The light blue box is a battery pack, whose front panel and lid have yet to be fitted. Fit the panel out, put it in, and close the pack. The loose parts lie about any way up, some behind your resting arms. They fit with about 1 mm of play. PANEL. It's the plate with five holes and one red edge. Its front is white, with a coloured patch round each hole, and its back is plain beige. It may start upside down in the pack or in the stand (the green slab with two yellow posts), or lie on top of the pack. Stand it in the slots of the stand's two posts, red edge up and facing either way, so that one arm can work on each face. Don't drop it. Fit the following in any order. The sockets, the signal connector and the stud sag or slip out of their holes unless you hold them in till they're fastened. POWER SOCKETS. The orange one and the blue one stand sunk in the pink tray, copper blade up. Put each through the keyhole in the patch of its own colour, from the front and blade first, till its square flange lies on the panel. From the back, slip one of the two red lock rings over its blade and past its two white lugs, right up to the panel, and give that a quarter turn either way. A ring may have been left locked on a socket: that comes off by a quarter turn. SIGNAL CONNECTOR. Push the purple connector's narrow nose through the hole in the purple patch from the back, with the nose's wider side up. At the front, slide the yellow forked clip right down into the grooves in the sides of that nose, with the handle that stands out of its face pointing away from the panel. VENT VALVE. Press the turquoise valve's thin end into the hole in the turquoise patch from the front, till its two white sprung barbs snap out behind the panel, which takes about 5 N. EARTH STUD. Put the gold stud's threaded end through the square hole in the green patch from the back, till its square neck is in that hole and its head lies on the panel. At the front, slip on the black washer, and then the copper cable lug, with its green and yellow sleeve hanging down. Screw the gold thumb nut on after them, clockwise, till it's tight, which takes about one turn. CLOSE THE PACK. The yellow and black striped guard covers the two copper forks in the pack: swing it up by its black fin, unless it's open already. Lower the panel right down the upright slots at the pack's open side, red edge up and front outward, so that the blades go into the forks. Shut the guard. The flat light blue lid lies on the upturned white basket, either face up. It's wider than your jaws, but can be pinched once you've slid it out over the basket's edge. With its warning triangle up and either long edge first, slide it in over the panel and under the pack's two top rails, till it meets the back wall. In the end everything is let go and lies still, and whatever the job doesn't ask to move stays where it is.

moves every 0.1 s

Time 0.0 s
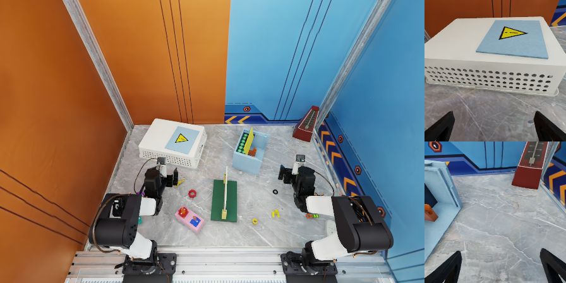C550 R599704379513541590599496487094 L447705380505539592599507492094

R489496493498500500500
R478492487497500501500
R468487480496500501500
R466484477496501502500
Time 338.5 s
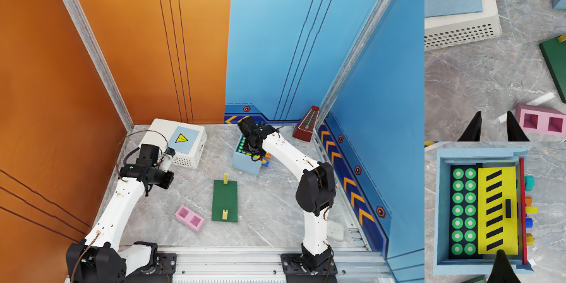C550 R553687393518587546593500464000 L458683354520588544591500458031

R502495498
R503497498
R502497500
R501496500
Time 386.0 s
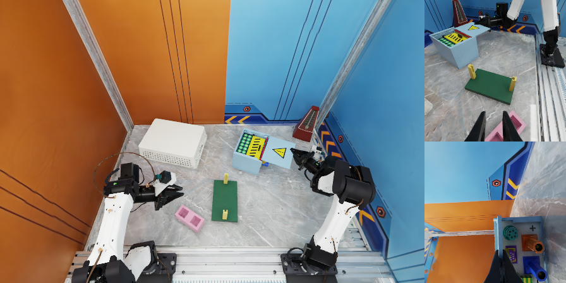C550 R601696400443502582502600499004 L475669331589538524527499404021

R491493500502497500496
R492493500502497500496
R492494500502497500496
R493495499502496500496
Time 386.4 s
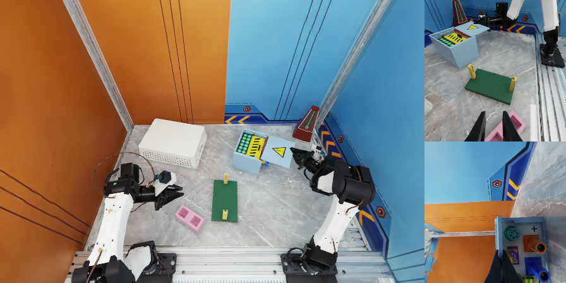C550 R601695401444502583502600499004 L475669331589538524527499404021

R493496498501496500496
R493496498501496500496
R494497497501497500496
R494498497501497500496
R495498497501497500496
R495498497501497500496
R495498497501497500496
R495498497502497500496
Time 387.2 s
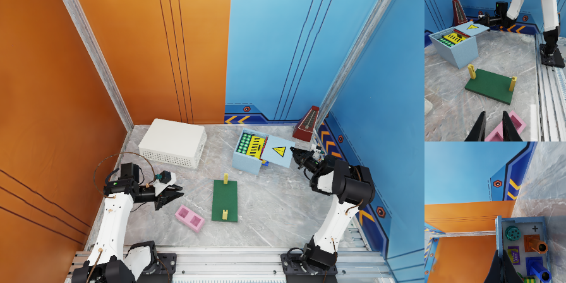C550 R601694401444502583501600499004 L475669331589538524527499404021

R495498497502497500496
R495499497501497499496
R497501498
R497502498
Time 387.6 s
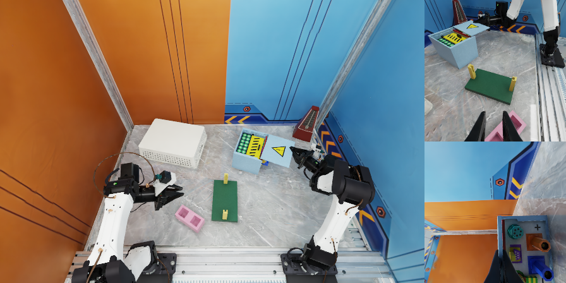C550 R600693401443500582501600501004 L475669331589538524527499404021

R498502498
R498503498
R498503498
R498503498
R506506500498502501496
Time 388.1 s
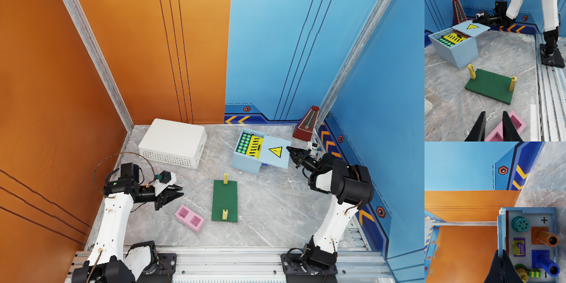C550 R593691399433499574502600503004 L475669331589538524527499404021

R516509503497508501496
R527509508497513502496
R526509509497514502496
R522508509497513501496
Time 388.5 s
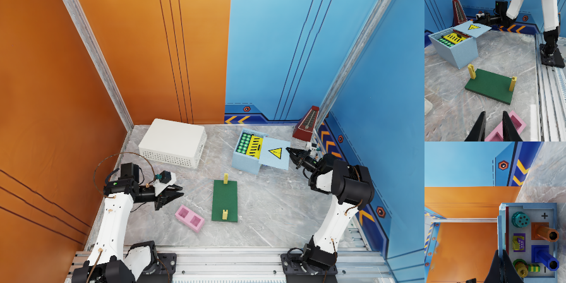C550 R595692398434499575502600503004 L475669331589538524527499404021

R515508509497510501496
R510507507497508501496
R507506506498506501496
R504506504498503501496
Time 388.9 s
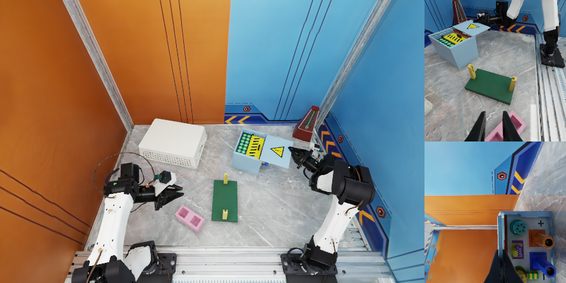C550 R598692400439500579502600502004 L475669331589538524527499404021

R502506502
R500506501
R499505500
R499503500
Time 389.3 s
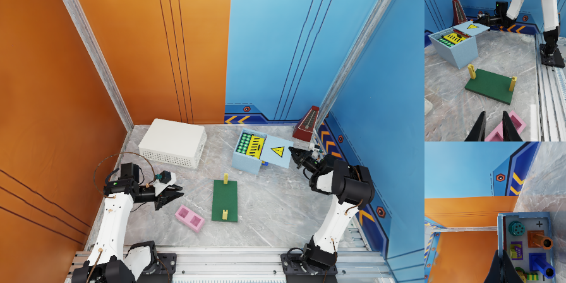C550 R598693400440500580501600501004 L475669331589538524527499404021

R500502500
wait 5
R498502501
R497503502500498499496
R497504503
R498504504500498499496
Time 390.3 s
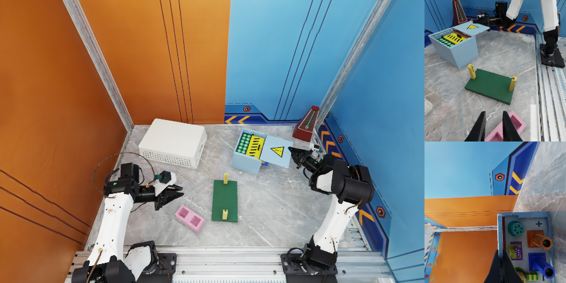C550 R598693401439500579500600500004 L475669331589538524527499404021

R498505504500498498496
R498506505
R498500504
R498498503
